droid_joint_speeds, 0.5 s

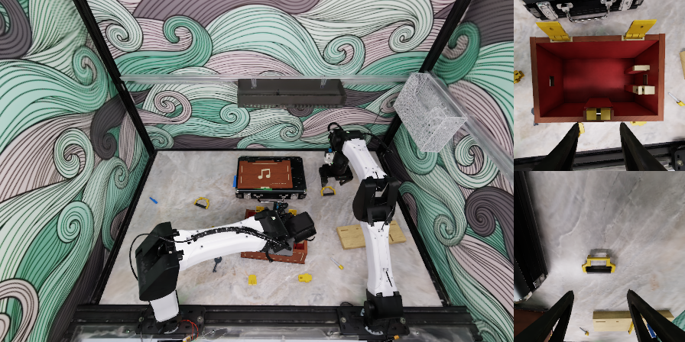R joints 5 146 140 -86 0 -1, 480 -263 72, -1 0 -100, 11 -99 0, 73. L joints -67 101 82 -60 -19 -58, 193 -11 137, 38 -4 -92, -12 -99 0, 54. Camera -139 40 871, 65 1 -76, 0 -100 0

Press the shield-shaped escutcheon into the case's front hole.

[0.00, 0.00, 0.00, 0.00, 0.00, 0.00, 0.20, 0.00, 0.00, 0.00, 0.00, 0.00, 0.00, 0.41]
